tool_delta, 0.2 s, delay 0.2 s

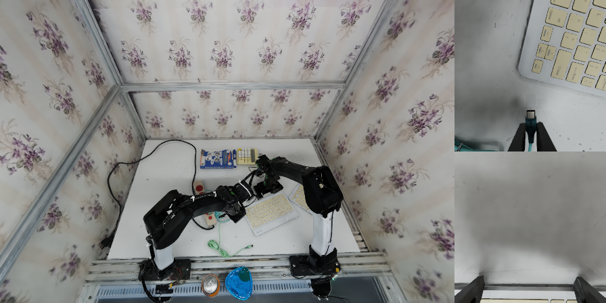R 215 878 463, 1 100 -6, 92 1 40, 90. L 50 855 349, 17 97 15, 63 1 -78, 9. Camera 892, 1 76 65, 100 -1 0

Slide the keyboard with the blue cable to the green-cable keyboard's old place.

R458503505500497508500 L500500500500500500491
